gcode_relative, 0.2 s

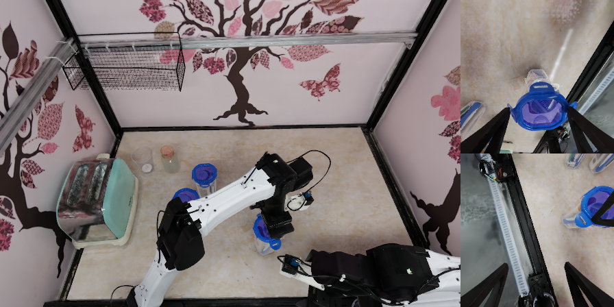R 35 -109 188, 14 47 -87, 95 -30 -1, 83. L 211 -56 158, -4 -5 -100, -96 -29 5, 86. Camera -125 51 882, 64 1 -77, -1 -100 -2

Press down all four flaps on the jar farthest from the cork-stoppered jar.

T1 G91 G1 X0.0 Y0.0 Z0.0 A0.0 B0.0 C0.0 S82.3
T2 G91 G1 X-9.6 Y-2.9 Z-4.9 A0.1 B0.4 C-0.2 S85.5
